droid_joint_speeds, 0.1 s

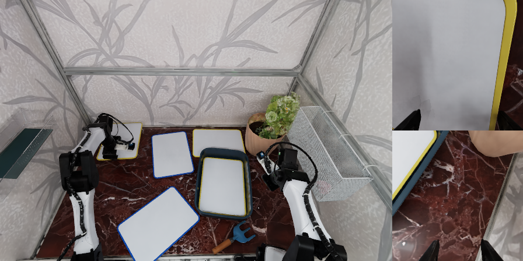R joints -14 70 53 -41 1 -44, 300 -384 151, 51 -15 -85, 38 -84 38, 43. L joints 7 138 120 -58 0 95, 520 362 42, 23 2 -97, -97 -1 -23, 75. Camera -121 -34 888, 69 -3 -73, -2 -100 2

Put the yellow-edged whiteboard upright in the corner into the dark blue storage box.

[0.00, 0.00, 0.00, 0.00, 0.00, 0.00, 0.52, 0.01, 0.03, 0.07, -0.10, 0.03, 0.01, 0.19]
